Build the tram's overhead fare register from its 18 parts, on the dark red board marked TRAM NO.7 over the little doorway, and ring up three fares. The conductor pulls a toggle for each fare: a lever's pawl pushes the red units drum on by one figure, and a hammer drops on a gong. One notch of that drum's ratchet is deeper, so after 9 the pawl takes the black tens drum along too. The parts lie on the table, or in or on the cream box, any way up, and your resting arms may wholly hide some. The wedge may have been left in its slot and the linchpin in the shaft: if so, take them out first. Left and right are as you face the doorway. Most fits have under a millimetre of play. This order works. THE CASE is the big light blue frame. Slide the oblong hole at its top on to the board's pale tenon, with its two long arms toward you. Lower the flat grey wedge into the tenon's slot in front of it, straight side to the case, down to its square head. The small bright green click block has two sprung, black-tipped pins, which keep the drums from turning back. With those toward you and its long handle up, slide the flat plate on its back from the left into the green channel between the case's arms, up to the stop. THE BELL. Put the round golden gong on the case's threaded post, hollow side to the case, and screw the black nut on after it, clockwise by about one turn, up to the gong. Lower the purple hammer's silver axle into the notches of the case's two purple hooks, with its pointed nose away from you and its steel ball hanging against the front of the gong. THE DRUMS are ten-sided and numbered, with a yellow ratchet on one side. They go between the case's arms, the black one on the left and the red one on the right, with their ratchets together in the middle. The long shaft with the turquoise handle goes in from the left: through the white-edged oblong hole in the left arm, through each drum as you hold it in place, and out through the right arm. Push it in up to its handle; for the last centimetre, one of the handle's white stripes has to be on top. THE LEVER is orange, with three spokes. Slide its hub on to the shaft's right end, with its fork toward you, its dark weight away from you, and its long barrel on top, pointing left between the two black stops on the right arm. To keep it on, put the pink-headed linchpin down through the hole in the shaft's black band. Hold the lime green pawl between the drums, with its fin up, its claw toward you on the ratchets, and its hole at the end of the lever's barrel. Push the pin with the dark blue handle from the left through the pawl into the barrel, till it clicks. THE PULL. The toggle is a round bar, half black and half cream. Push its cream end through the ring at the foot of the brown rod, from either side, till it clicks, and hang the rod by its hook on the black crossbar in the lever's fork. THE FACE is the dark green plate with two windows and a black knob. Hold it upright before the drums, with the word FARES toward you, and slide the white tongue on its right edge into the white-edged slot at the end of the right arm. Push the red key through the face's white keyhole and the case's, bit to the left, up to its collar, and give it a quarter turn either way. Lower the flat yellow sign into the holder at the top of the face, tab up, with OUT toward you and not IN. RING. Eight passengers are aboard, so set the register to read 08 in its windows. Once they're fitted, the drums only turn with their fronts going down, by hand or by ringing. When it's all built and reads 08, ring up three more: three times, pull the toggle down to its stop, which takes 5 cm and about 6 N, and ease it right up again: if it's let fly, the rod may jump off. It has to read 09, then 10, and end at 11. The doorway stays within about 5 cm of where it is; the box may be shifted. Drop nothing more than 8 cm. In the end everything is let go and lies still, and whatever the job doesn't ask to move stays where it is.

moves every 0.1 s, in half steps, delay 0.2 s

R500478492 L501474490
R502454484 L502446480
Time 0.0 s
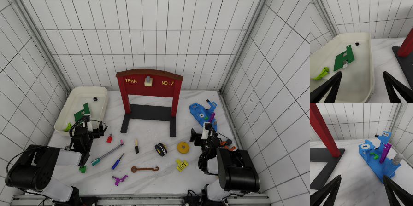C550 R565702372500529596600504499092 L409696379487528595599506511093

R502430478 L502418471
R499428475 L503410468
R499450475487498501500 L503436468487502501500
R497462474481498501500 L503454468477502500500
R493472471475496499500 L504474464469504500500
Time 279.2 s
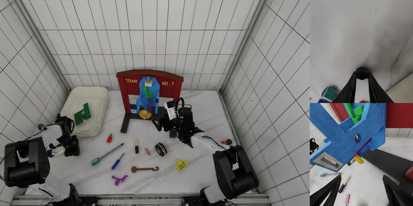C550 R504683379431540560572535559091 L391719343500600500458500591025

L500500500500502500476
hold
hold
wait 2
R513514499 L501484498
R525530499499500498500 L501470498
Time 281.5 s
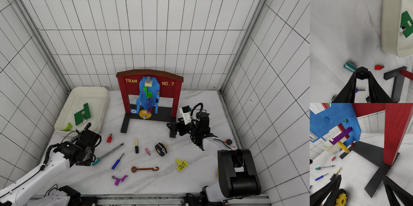C550 R524690377432540561573535558091 L415700334478589540507460592025

R501504498 L544462550549504497490
L547458555546500492490
L556454559545498488490
L566456560546500486490
L573456560545500481490
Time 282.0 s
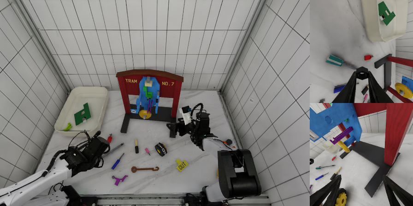C550 R524690377432540561573535559091 L427697340485575564519438576025

L572454562545498479490
L578448563546498477490
L556454551539496480490
L559452550537496477490
L564448553540494476490
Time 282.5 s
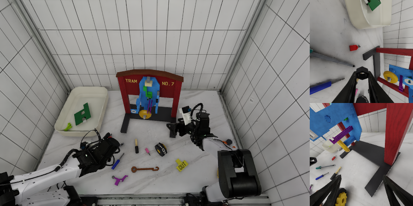C550 R524691376432541561573535559091 L441695348494563578519424563025

L572452553538496475490
L580448556542496470490
L585438559545494465490
L578434555543494466490
L581432554544494462490
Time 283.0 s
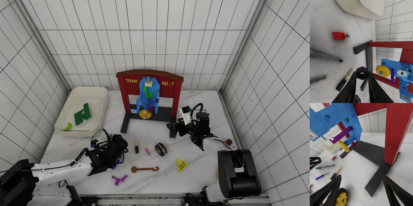C550 R524691376432541561573535559091 L453694355500551586513415551025

L584426557547494457490
L568430546541494464490
L569432544540492459490
L569430542543490456490
L574440541544490452490
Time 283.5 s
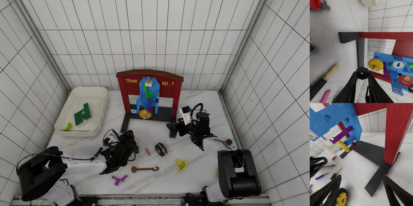C550 R524691376432541561573535559091 L466694361507538592502407538025

L567448535545490450490
L552446529543490450490
L544442527542490447490
L533442532536490452490
L521444535530490459490
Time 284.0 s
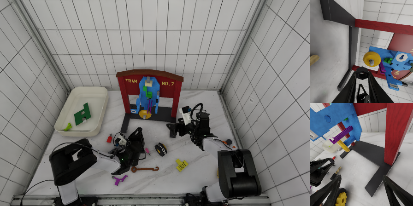C550 R524691376432541561573535559091 L478695367510520597486403521025

L513450535526492466490
L508454525520494472490
L501462525516494480490
L497464526513494485490
L500468529510496486490
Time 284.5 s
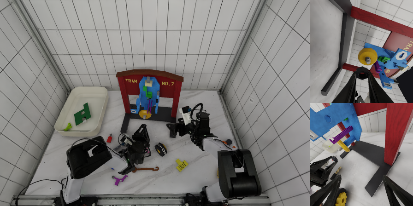C550 R524691376432541561573535559091 L484692371510505599469405508025

L500472529510496488490
L503476528507498490490
L504480524507500491490
L505480518507500491490
L506482514507500491490
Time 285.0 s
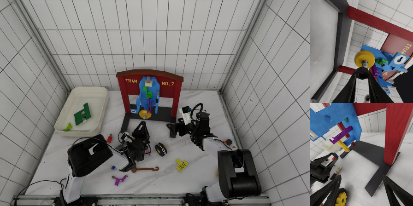C550 R524691376432541561573535559091 L483690375507503600466406505025

L507482510506500493490
L506482510506500493490
L506482510506500493490
L506482510507500491490
L504484507506500493490
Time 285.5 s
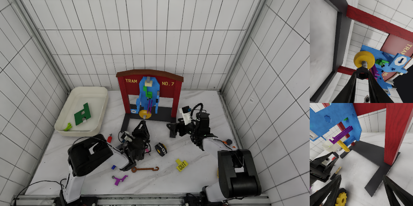C550 R524691376432541561573535559091 L483690375507503600466406505025

L501488504504500495490
L499492502
L501494502
L501494502
hold
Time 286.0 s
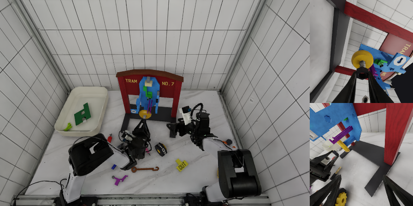C550 R524691376432541561573535559091 L483689376507501600463407503025

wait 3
R506500500
R515500500 L499500502
R519500499 L499500504
R520500495 L501500504
R512500493 L501498504
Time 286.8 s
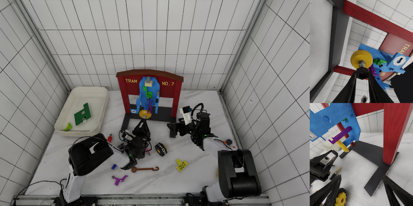C550 R526691377433541562574535558091 L483688377507500600463407503025

R511500491500492500500
R511500491500492500500 L501502502
R509500490500492500500 L501502502
R502498492502492501500 L501502502
R498496493502492501500
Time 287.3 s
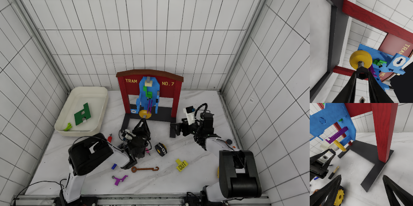C550 R530691377434542562575535556091 L483688377507500600462407502025

R495494495502494501500
R497496495502494501500
R497494497
R497496497
R497496497
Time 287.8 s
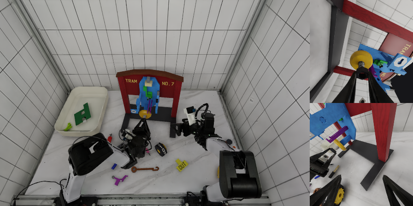C550 R530691376433542562574535557091 L483688378507500600463407503025

R498496499
R498496501
R499496502
R501496502
R501496502
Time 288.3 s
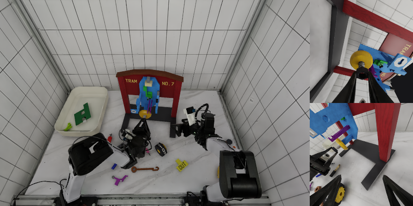C550 R530691376432541560573535559091 L483688378507500600463407503025

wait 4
L500502500
L501502502
hold
L501502502
L499506502
L499506502
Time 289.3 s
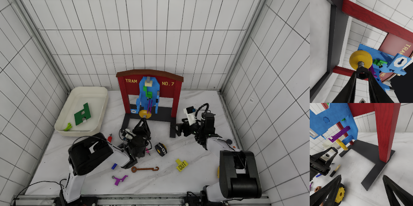C550 R530691376431541560573535559091 L484688378507500600462407503025

L501506502
L501504502
hold
L501500502
L499500504
hold
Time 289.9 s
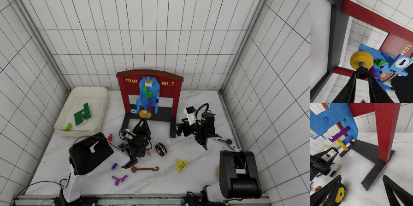C550 R530691376431541560573535559091 L484688378507500600463407503025

L499502502
L501502502
L502502507
L501500511
L500500515
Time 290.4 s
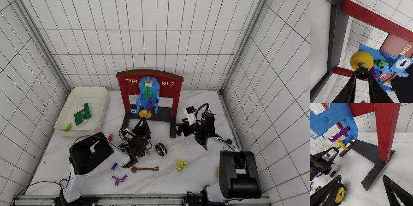C550 R530691376431541560573535559091 L484688379507500600463407503025

L500502515
L501502513
L501502511
L501502511
L501502511
L501502511
L501502511
L501502511
L501502511
L501502511
L501502511
L501502511
L501502511
L501502511
L501502502
L501502496
L503502490500502500490
L501502490
L500502485
L500504479
L499504475
L496502476
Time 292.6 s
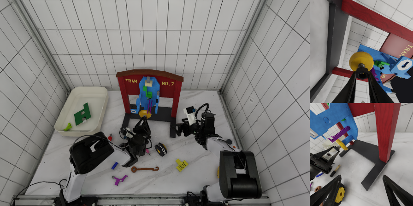C550 R530691376431541560573535559091 L484688380507500600462407502025

L498498479
L496494484
L495492488
L495494488
L495494488
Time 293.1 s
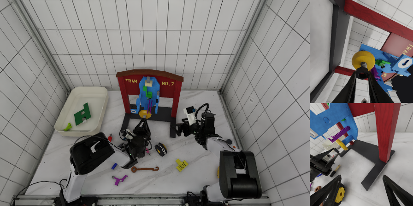C550 R530691376431541560573535559091 L484689378508501600463407504025

L496492491
L496490493
L497488497
L496488499
L498488499
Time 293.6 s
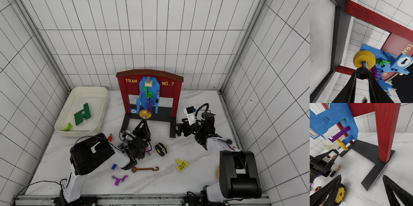C550 R530691376431541560573535559091 L484690377508501600463407504025

L500490500
hold
hold
hold
hold
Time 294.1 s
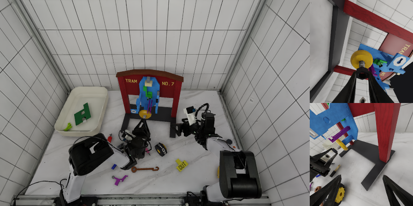C550 R530691376431541560573535559091 L483688377508500600462407503025

L501502504
L499500510
L499500510
L500500508
L500500506
L500500506
L500500506
L500500506
L500500506
L500500506
L500500506
L503498505
L504498501
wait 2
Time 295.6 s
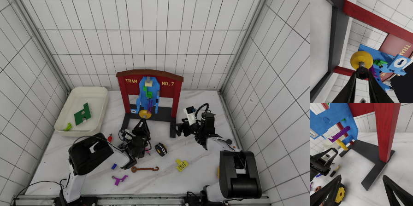C550 R530691376431541560573535559091 L483688378507500600462407503025

hold
L502502501
hold
L501502502
L501504502
L501504502
L501504504
L499506504
L499506504
L499508504
L499508504
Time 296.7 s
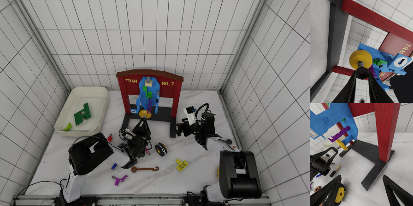C550 R530691376432541560573535559091 L484688378508499600462408502025

L501508504
L501508504
L501508504
L501510502
L502510509
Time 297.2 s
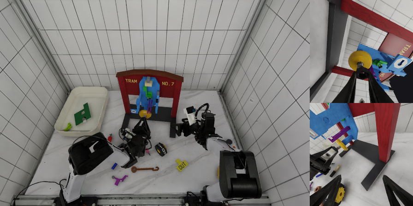C550 R530691376432541560573535559091 L484687379508499600462408502025

L503508513
L502508515
L502506515
L501504513
L501504511
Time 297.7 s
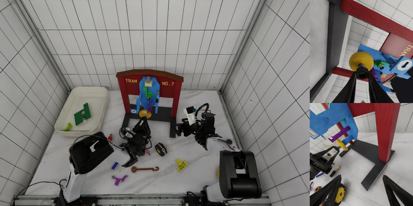C550 R530691376432541560573535559091 L484688380508500600462407503025

L503504511
L503504511
L503504511
L501504511
L501504511
L503504511
L503504511
L501504511
L503504511
L503504511
L501504511
L501504502
L501504496
L503504490
L501504490
L500504484
L498504479
L496506476
L494504476
L495498480
L494496484
L493494488
L493494488
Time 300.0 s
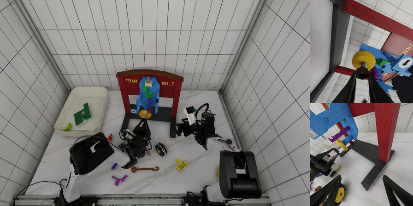C550 R530691376432541560573535559092 L484689378509501600463407504025

L493494488
L493494488
L494492490
L497490495
L497488497
L499490498
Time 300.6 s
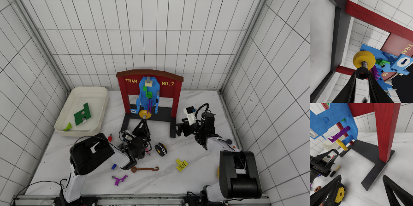C550 R530691376432541560573535559092 L484690377508501600464407504025

L501494498
hold
hold
hold
L500502506
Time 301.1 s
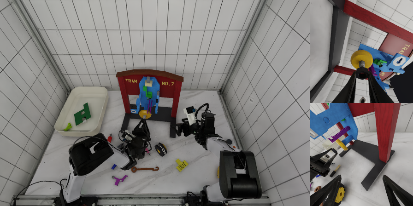C550 R530691376432541560573535559092 L483688377507500600462408503025

L499502512
L499502510
L502502509
L502502509
L502502509
L502502509
L502502509
L502502507
L502502507
L503504505
L503506503
L502506501
L502506501
L500506500
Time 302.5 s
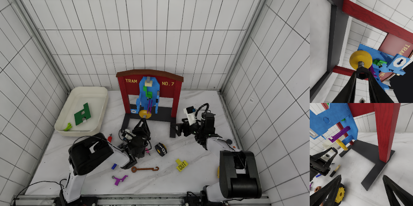C550 R530691376432541560573535559092 L483688378508499600462408502025

L500504500
L500504500
L500504500
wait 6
L500504500
L499502502
hold
L501498502
